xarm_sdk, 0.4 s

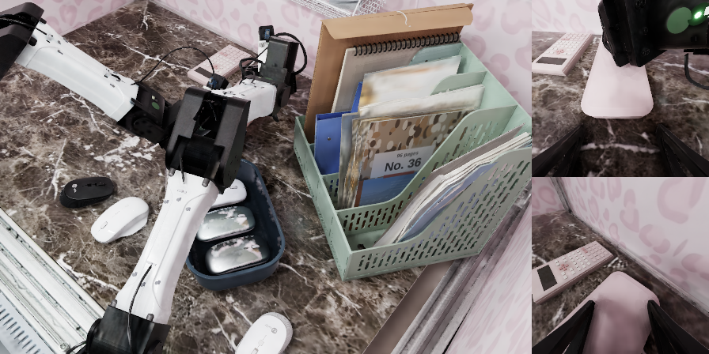R 646 -5 43, 61 65 -44, 74 -68 2, 66. L 475 -29 13, 84 14 -53, 16 -99 -1, 89. Camera -39 -567 691, 51 41 -75, 64 -77 1
right.set_servo_cartesian([646.5, -5.0, 42.7, 176.9, -63.6, 50.1])
right.set_gripper_position(633)
left.set_servo_cartesian([474.5, -28.8, 13.4, -179.3, -58.0, 8.6])
left.set_gripper_position(850)

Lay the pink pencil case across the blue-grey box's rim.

right.set_servo_cartesian([638.8, -8.6, 25.7, 180.1, -60.1, 46.8])
right.set_gripper_position(626)
left.set_servo_cartesian([477.2, -28.3, 13.7, -179.9, -58.0, 8.9])
